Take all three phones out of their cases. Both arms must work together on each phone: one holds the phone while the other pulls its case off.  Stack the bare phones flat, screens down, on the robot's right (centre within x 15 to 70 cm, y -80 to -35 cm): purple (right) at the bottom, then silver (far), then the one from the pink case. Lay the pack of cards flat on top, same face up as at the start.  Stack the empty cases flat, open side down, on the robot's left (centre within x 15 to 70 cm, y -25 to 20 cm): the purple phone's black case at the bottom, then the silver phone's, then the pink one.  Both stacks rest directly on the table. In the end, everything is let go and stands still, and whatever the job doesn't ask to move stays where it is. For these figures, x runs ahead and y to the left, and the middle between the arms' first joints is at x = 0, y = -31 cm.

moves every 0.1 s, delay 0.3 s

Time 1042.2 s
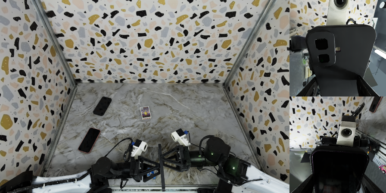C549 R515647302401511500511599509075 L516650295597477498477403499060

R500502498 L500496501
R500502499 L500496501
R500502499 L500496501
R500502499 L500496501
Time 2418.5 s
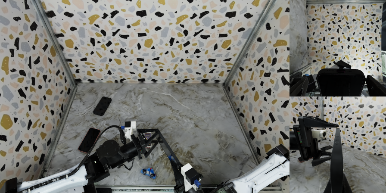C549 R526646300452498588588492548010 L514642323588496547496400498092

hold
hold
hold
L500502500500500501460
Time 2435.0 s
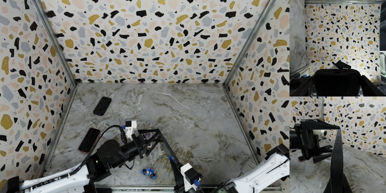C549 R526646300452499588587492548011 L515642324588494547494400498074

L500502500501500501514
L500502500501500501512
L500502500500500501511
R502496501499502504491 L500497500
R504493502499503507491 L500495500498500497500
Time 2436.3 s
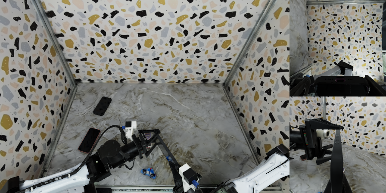C549 R524646300450501587586491550010 L515643324588496547497400497085

R505501503502503500491 L500498500
R504501502502503499491 L501498500
R504501502502503499491 L500498500
R504500502502503499491 L500498500
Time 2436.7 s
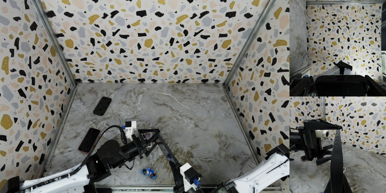C549 R524645300450501587586493550010 L514643324588495547496400497085

R504500502502502499491 L500498500
R503499502502502499491 L500498500
R503498502 L500498500
R502498501 L500498500
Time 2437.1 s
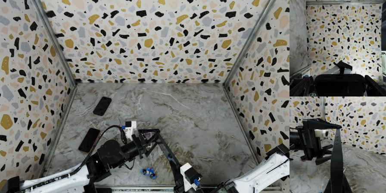C549 R525646300450501587587493549010 L514643324588495547496400497085

R502498501 L500498500
R502498502 L501498500
R502498502 L500498500
R503498501 L500498500
R503498501 L500498500
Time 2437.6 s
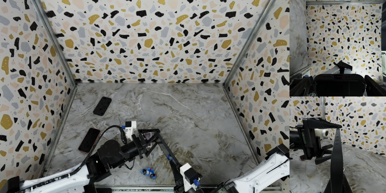C549 R525646300450501587587492549010 L514643324588495547496400497085

R503498502 L500498500
R503498502
R503498502
R503498502
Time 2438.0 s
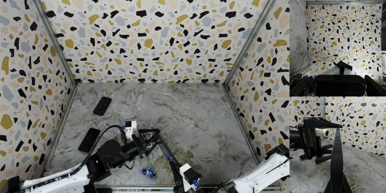C549 R525646300450500587586491549010 L515643324588495547496400497085

R503498502
R503498501
R502498501
R502499501
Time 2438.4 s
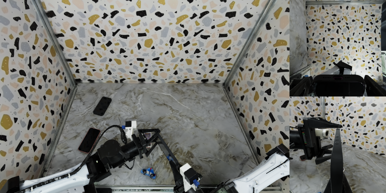C549 R525646300450500587587492549010 L515643324588495547496400497085

R502499501 L498500498
R502499501 L496500496
R502499501 L494500495
R502499502 L493501493
R503498502 L495506495
R503499501 L496506497
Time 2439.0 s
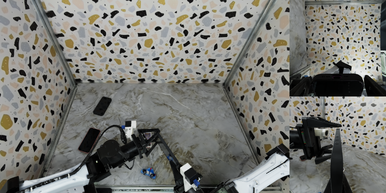C549 R525646300451500587587492549010 L514642324588494547495400496085

R502499501 L498506498
R503499502 L498506498
R503499502 L498506498
R503499501 L498506498
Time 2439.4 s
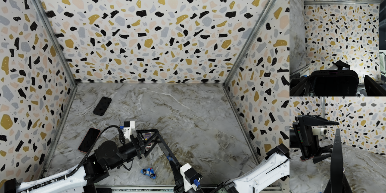C549 R525646300450500587587492550010 L513641323588494547495400496085

R503499501 L498506499
R503499502 L499506499
R503499502 L500506499
R502498501 L500505500
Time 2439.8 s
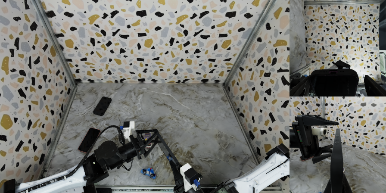C549 R525646300450500587587492550010 L513641322588494547495400496085

R502498501 L500504500
R502497501 L500504501
R502497501 L500504501
R502497501 L501503501
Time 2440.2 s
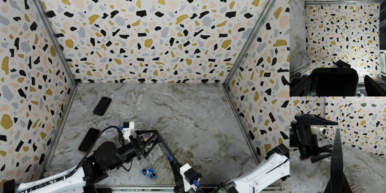C549 R525646300450500587586490549010 L512641322588494547495400496085

R502497501 L501501500
R502497501 L501500500
R502497501
R502497501
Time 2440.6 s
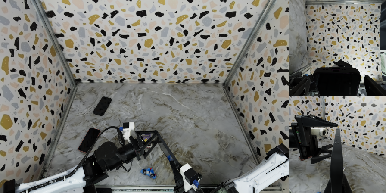C549 R525646300450500587586491549010 L512642322588495547496400497085

R502497501
R502497501 L501502501
R502497501 L501502501
R502497501
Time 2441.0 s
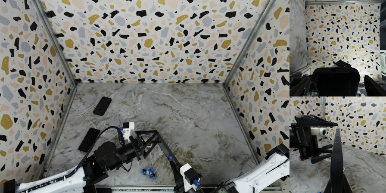C549 R525646300450500587586491549010 L512642322588494547496400497085

R502497502
R502496502
R502497501
R502497501
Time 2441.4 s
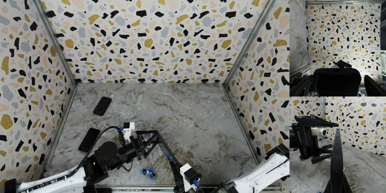C549 R525646300450500587586491549010 L513643322588495547496400497085

R502497501
R502497501
R502497501
R502497501
R502498502
R502498502
R502499501
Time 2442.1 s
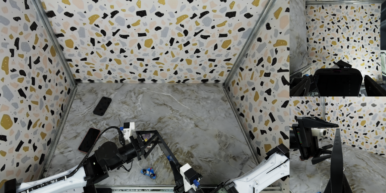C549 R525646300450500587586491549010 L513643322588495547496400497085

R503499501
R503500501
R503500502
R503500502 L500500500499500500460
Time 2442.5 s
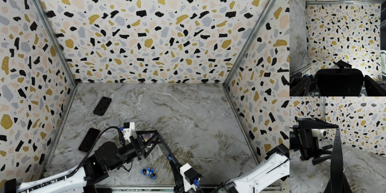C549 R525646300450500587587492550010 L513643322588495547496400497085

R503500502 L500500500499500500460
R503500501 L500503500499500501460
R503500501 L500503500499500501460
R503500502 L500503500499500501460
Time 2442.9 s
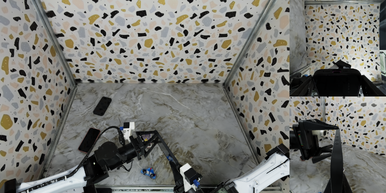C549 R525646300450500587586492550010 L513642322588494547495400496074

R503500502 L500502500
R503500502 L500503500
R503500501 L500502500
R503500502 L500502500
R503499502 L500503500
R503500502 L500502500
R503499501 L500502500
R503499501 L500502500
R503499502 L500502500
R503499502 L500502500
R503499502 L500502500
R503499501
R503499502
R503498502 L505499503500502501490
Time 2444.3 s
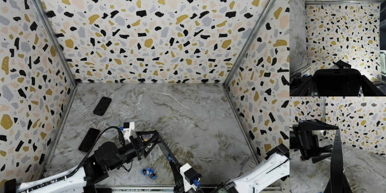C549 R525646300450500587586492550010 L513642322588494547495400497074

R503498502 L508498505501503501490
R503498501 L510495506501504501490
R503498501 L511493506502505500490
L511493505502504500490
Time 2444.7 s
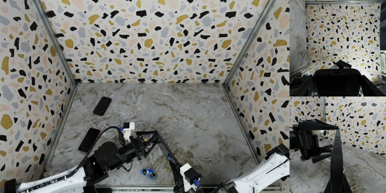C549 R525646300450500587586493550010 L513642322588495547495400497074

L510494505502504500490
R498501499 L510494505502504500490
R497502498 L509495505501503500490
R496503497 L509497505
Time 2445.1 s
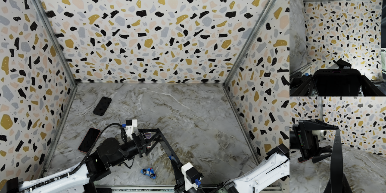C549 R526645301453499588588493547010 L515641324590495544496400496074

R495503497499497498491 L507498504
R494504496499496498491 L506499503
R493504496498496498491 L505499503
R493503496498496498491 L505498503
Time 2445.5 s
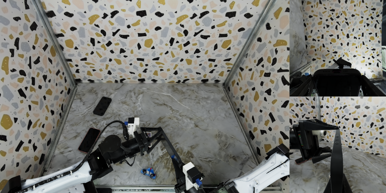C549 R527645301455497589589493544010 L517640324591495542497400495074

R493503496498496498491 L504498503
R493502496499496498491 L504497502
R493501496498496498491 L503497502
R493501496498496498491 L503496502
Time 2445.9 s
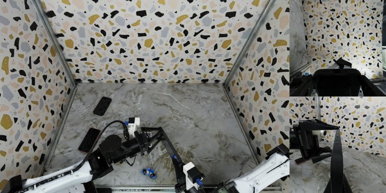C549 R528645302456497590589493544010 L517641325591495541497400495074

R493501496498496498491 L503497502
R493501496498496499491 L503497501
R493501496498496499491 L502497501
R493501496498496499491 L502498501
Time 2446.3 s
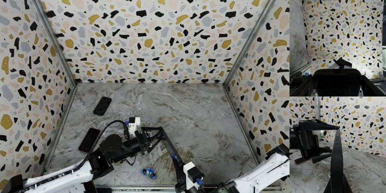C549 R528645302456497590590493544010 L517641325591495541497400495074

R493501496498496499491 L502498501
R493501495498496499491 L502497501
R493501496498496499491 L502497501
R493501496498496499491 L502497501
R493501495498496499491 L502497501
R493501495498496499491 L502498500
R493501495498496499491 L502498500
R493501495498496499491 L502498501
R493501495498496499491 L503498502500501500490
R493501496498496499491 L505498503
R493502495498496499491 L506499503
R492502495498495499491 L506499503500501501490
R492502494498495499491 L506499504
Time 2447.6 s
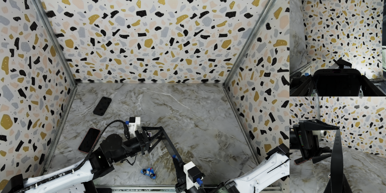C549 R528645302456497590590493544010 L518640325591495541497400495074

R492502493498495499491 L506500504500501501490
R491503493498495498491 L506500503
R491503492498494498491 L505500502
R491504492498494498491 L504501502
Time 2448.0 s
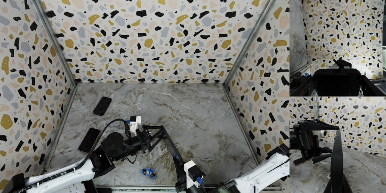C549 R528644303457497590590493543010 L519640326591496541497400495074

R491504492498494498491 L503501502
R490504491498494498491 L503500502
R490504491498494498491 L503500502
R491504492498494498491 L504501501
